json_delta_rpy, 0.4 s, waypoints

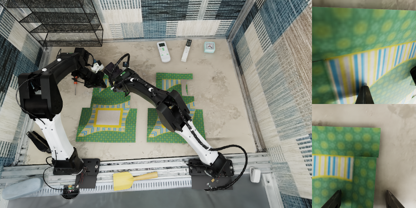R 408 102 16, 40 6 -91, 3 -100 -5, 58. L 409 230 16, -2 -43 -90, 1 -90 43, 0. Camera -11 -49 807, 37 0 -93, 1 -100 1

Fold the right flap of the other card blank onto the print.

{"right": {"position": {"x": -3.7, "y": 33.6, "z": 6.2}, "rotation": {"roll": 8.4, "pitch": 0.9, "yaw": 4.4}}, "left": {"position": {"x": -13.1, "y": 6.5, "z": -26.1}, "rotation": {"roll": 2.4, "pitch": 3.9, "yaw": 0.1}}}
